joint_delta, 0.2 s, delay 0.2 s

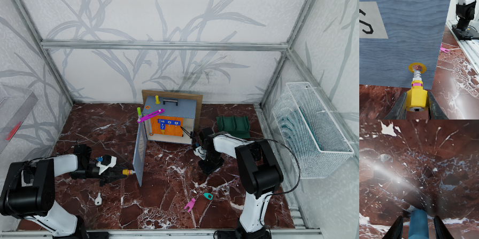R joints 19 106 63 -48 -1 -17, 291 -201 18, -1 1 -100, 58 -81 -1, 38. L joints 7 91 38 -35 74 91, 238 167 111, 9 -95 -29, -100 -9 -3, 27. Camera -151 -43 902, 65 -2 -76, -1 -100 2

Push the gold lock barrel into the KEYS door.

R500493499500502500501 L500500500500500500473
